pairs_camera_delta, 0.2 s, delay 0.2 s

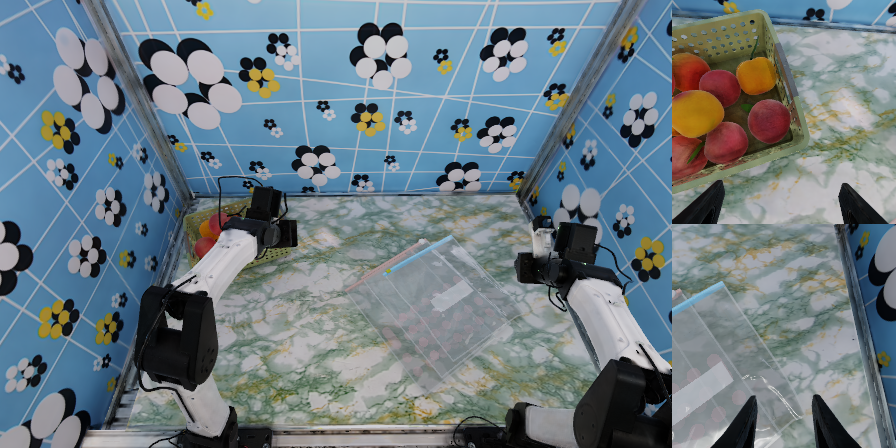R 461 99 847, 10 1 99, 99 3 -10, 39. L -159 28 922, 1 3 100, 100 -7 0, 82. Camera 884, -1 -64 -77

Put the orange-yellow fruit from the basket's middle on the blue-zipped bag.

R: position x=+60 y=+25 z=-47 rotation rx=+7.7 ry=+10.3 rz=+12.9 grip=-1 | L: position x=-82 y=-12 z=+42 rotation rx=-6.6 ry=-12.8 rz=-14.8 grip=+1
